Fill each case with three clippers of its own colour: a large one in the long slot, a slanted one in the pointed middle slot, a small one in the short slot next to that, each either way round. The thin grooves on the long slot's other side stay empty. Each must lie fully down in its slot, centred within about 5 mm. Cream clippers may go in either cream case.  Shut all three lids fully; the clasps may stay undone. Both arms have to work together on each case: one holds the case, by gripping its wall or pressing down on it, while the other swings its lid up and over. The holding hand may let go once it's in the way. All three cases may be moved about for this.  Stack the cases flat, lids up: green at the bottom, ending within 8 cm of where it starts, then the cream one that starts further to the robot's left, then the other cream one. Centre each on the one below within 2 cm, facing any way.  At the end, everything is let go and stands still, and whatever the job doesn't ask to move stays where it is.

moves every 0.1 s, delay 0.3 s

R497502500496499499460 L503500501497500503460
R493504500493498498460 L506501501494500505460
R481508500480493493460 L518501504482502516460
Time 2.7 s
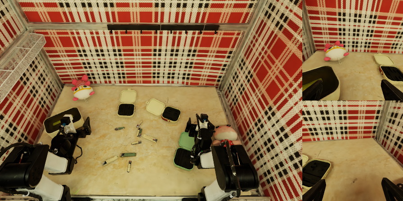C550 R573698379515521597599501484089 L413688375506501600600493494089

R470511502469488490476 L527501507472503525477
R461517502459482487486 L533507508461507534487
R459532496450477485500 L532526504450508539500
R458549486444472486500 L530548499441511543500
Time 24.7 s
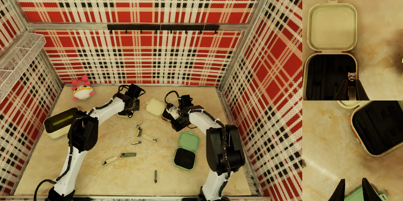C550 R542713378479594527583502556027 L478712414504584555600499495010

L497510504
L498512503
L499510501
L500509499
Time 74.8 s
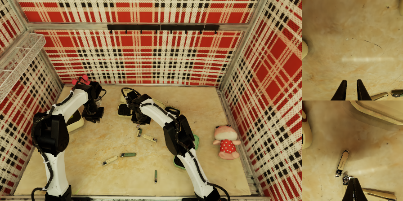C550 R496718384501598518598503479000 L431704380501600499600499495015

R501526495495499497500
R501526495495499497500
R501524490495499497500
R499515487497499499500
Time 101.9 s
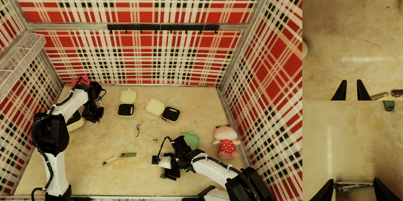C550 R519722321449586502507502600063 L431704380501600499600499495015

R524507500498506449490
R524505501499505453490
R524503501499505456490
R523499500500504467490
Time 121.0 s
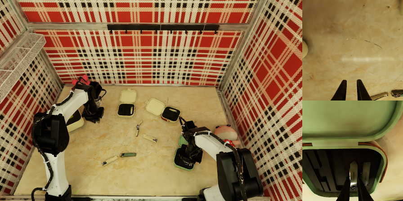C550 R554722328495599490593501463011 L431704380501600499600499495015

R500497500500500500506
R499490500
R499483499
R499479499
R499476501
R491473502502494501500
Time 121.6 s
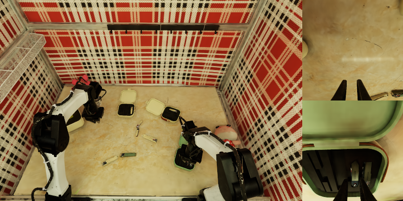C550 R554722328496599490593500463017 L431704380501600499600499495015

R482471502502488501500
R458476505502469502515
R437482507503454503515
R422489508502442503509
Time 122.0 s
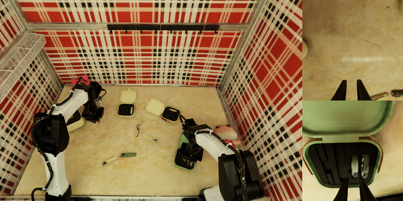C550 R553718328496599490594501465017 L431704380501600499600499495015

R418494509502438503500
R416494512503435504500
R416494514504434504500
R415494515504432504500
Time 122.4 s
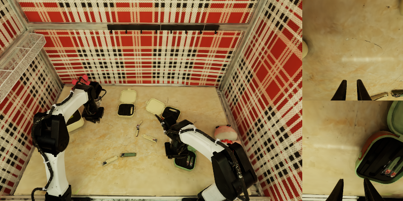C550 R533714331498600491599503513032 L431704380501600499600499495015

R415494513504431503500
R418496511503431501500
R422498509502431499500
R442502505501443498500
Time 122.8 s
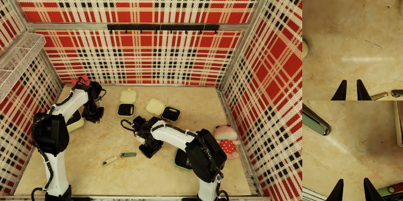C550 R504714337499600494568505573032 L431704380501600499600499495015

R462505501500456497500
R487503496498473496500
R497500496498484497500
R502497497498492498500
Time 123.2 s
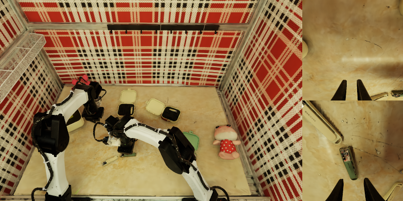C550 R476716343499600499512501599032 L431704380501600499600499495015

R501496497499496499500
R500496497
R500496497
R500496498
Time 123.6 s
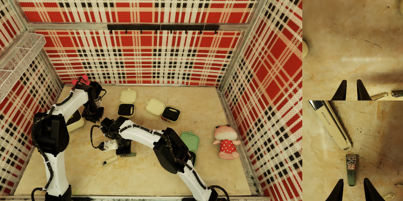C550 R474717342502600499494501600032 L431704380501600499600499495015

R499496498
R499497499
R499498499
hold
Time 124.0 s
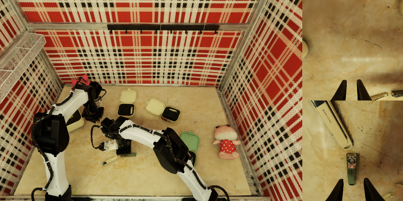C550 R475717342503600499493502600032 L431704380501600499600499495015

hold
hold
hold
R499502499
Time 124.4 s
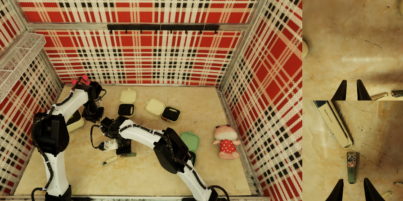C550 R475716342503600498493502600032 L431704380501600499600499495015

R499504498499499500500
R499510497
R498516496
R499520496
R500523496
R500522496
R499519497
R499515497
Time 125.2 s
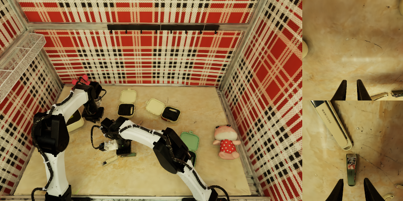C550 R475719342503600499493502600032 L431704380501600499600499495015

R499513497
R500511496
R500510496
R501509495
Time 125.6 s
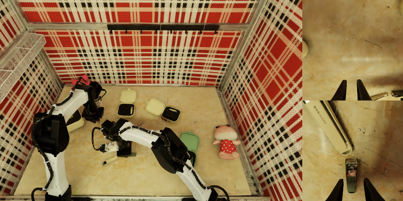C550 R475722343503600499493502600032 L431704380501600499600499495015

R501509495
R501509495
R501507496
R500504497
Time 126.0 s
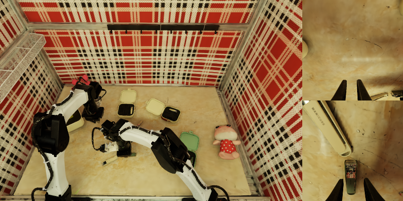C550 R474722343502600499493501600032 L431704380501600499600499495015

R499502499
hold
hold
hold
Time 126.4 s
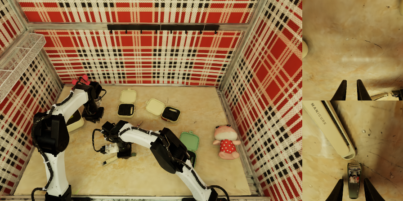C550 R475724341503600498493503600032 L431704380501600499600499495015

hold
R501500500500500500468
R501500500500500500468
R501500500500500500484
R501500500500500500484
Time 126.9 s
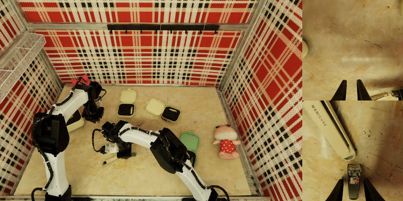C550 R474725341502600498492503600024 L431704380501600499600499495015

R501500500500500500484
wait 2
R501499500
R501497500
R502482500500501500490
R503467500500502500490
R520460499500515501490
R534455501501528502490
R555461500502544503490
R567468504503556504490
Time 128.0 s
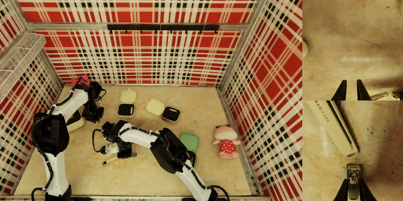C550 R476723341504600496493504600017 L431704380501600499600499495015

R571478506504564504490
R567483508506567504490
R563486509507568505490
R563486509508568504490
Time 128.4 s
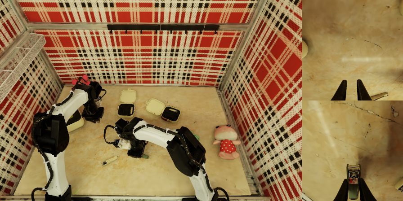C550 R496716337505600493532505595017 L431704380501600499600499495015

R565486509508568504490
R566487510509568503490
R566491509508566502490
R566494508507565501490
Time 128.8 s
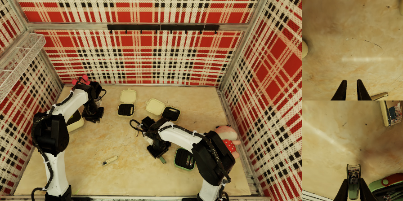C550 R520715335502600494584502555017 L431704380501600499600499495015

R552500508507552500490
R538503508506540499490
R519502510506523499490
R508499511506513499490
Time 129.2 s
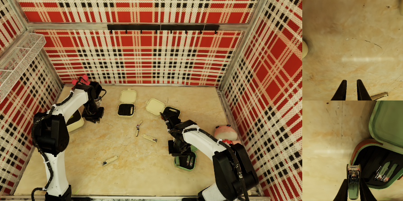C550 R543715334499600497600501490017 L431704380501600499600499495015

R503495511507507499490
R503494510506505499490
R504493508505504499490
R504492508505503499490
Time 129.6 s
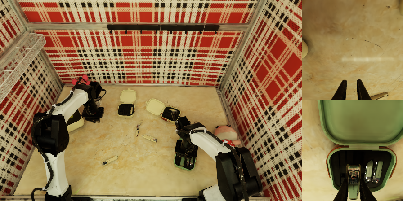C550 R549718334498600498595501468017 L431704380501600499600499495015

R504492508505503499490
R503493507504502499490
R503494506503502499490
R502496505
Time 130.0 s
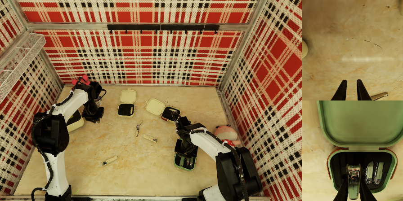C550 R549718334498600499594502466017 L431704380501600499600499495015

R501497504
R499497504
R499497504
R499498503
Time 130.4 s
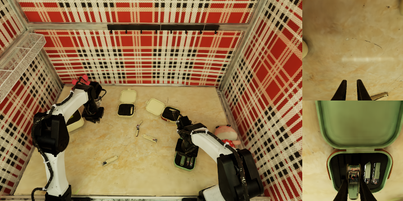C550 R550717335499600501593501464017 L431704380501600499600499495015

hold
hold
hold
hold
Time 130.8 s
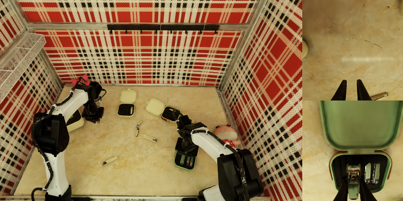C550 R549717336499600502593502464017 L431704380501600499600499495015

R500500499
R502500499
R503500499
R504502499
R504504498500498500490
R504506498
R503508497
R503508496
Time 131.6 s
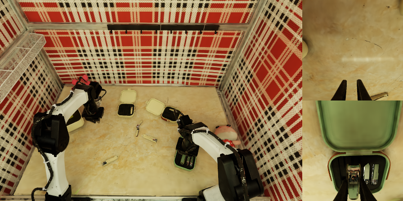C550 R550717336499600502593502462017 L431704380501600499600499495015

R502508495
R502507495
R501506494
R501506494
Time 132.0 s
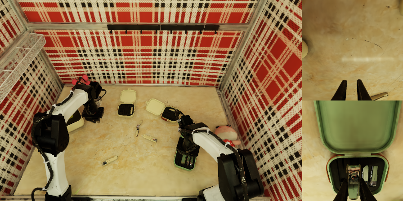C550 R551717337499600503593502463017 L431704380501600499600499495015

R501506494
R501505495
R500503497
hold
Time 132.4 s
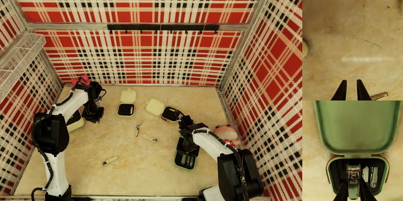C550 R551718337499600503593502464017 L431704380501600499600499495015

hold
hold
hold
hold
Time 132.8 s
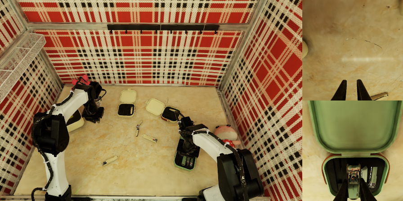C550 R551719336499600502594501465017 L431704380501600499600499495015

R500500500
hold
R500500501
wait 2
R500500502
R500504502
R500507502
R500511501
R500514499
R500512499
R500508500
R500505501
R500504500
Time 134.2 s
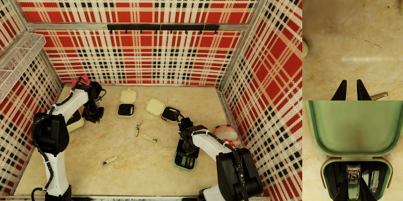C550 R551721336499600503594502465017 L431704380501600499600499495015

R500504499
R500504498
R500504498
R500502499
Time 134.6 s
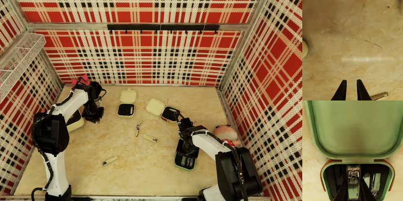C550 R551722336499600503594502465017 L431704380501600499600499495015

hold
hold
hold
hold
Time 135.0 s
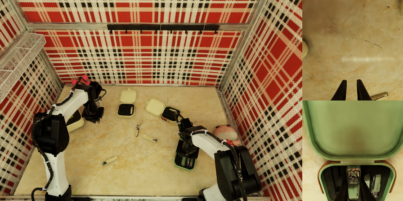C550 R551723336499600502594501465017 L431704380501600499600499495015

R500499500500501500514
R500498500500501500506
R500491500
R500484501
R500479502
R499477503
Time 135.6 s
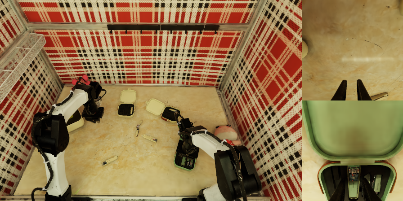C550 R551723336499600502594501465024 L431704380501600499600499495015

R493474507503500500500
R486473509504499499500
R466477522508498499500
R449484532512496497500
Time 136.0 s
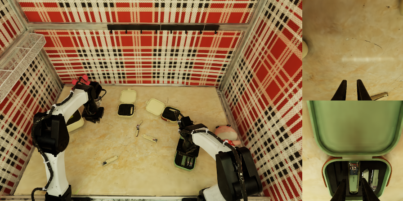C550 R551719336499600501593501464023 L431704380501600499600499495015

R439492540514497496500
R436496546516498495500
R435495552519500496500
R433492556522500496500
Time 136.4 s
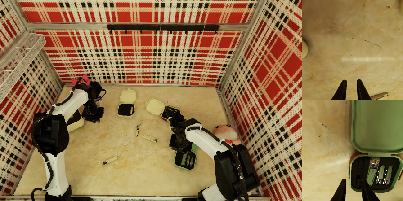C550 R540714342499600507596503471023 L431704380501600499600499495015

R432491556522500496500
R433491556522499496500
R434493554521499496500
R436495552521499495500
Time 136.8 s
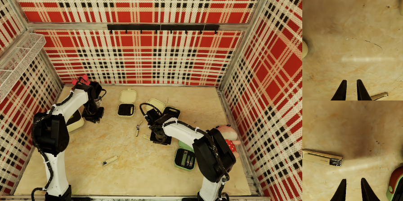C550 R518715356503598521598502478023 L431704380501600499600499495015

R451498542518500495500
R465501532515500496500
R484499519510502497500
R493496514508502498500
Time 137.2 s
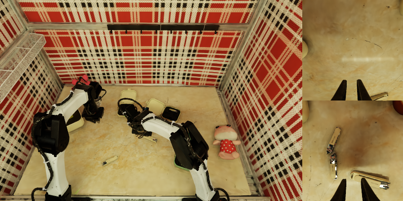C550 R495716372504593537599502484023 L431704380501600499600499495015

R496493511507502499500
R497493509506502500500
R496493508505502500500
R496494508505502500500
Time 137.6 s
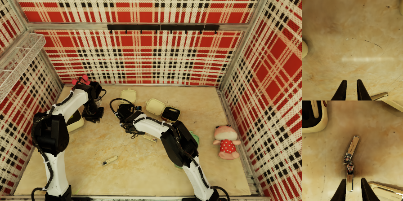C550 R490719376506590542599500485023 L431704380501600499600499495015

R496494507505502500500
R497494507505502500500
R498495507504502500500
R498497505503501500500
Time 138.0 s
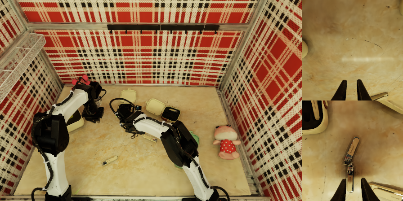C550 R490718377507590543599500485023 L431704380501600499600499495015

R498499503
R499500500
hold
hold
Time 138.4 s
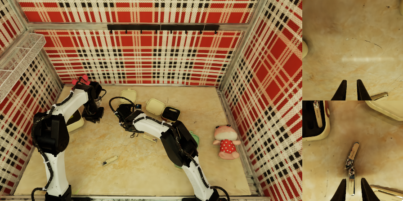C550 R489717379508588547599500483023 L431704380501600499600499495015

hold
R499502498499500500504
R498504498
R497510497
R496514496
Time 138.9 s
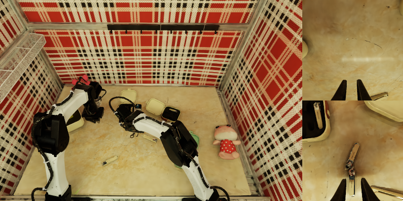C550 R489717379508588547599500483023 L431704380501600499600499495015

R497515497
R499516498
R502516498
R504517497
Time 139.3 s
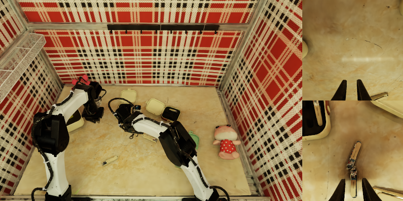C550 R488719379508588547599501483026 L431704380501600499600499495015

R505515496
R505512496
R504510496
R504509496
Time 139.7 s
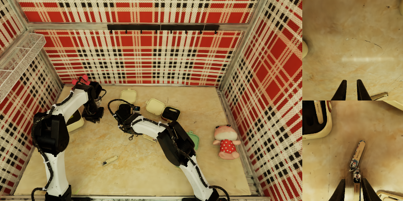C550 R487722379507588548599502483026 L431704380501600499600499495015

R505508496
R505508495
R505508495
R505507496
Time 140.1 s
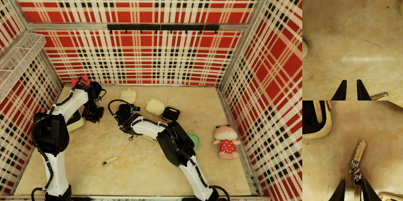C550 R487722379506587548599502483026 L431704380501600499600499495015

R503504498
R501502499
hold
hold
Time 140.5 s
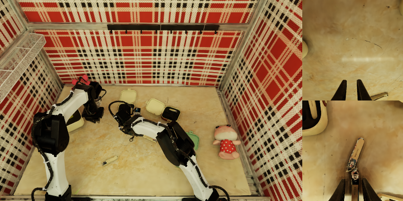C550 R488724378508588547599500483026 L431704380501600499600499495015

R500501501
R500501502
R500501502
R500500502
R499498502500500500474
R498498502500500501474
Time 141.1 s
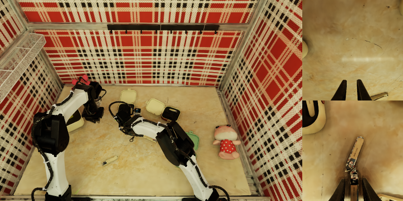C550 R488725378508588546599500483026 L431704380501600499600499495015

R498498502500500501490
R498498502500500501490
R498498501500499501490
R497498501
